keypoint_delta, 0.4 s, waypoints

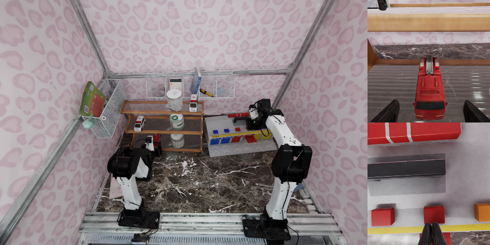R 371 734 607, -4 89 46, 100 2 5, 0. L -237 824 571, 6 20 98, 100 0 -6, 72. Camera 898, -4 74 67, 100 5 0

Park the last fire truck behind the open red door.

R500471496501495511501494511 L503525525492492503501493500
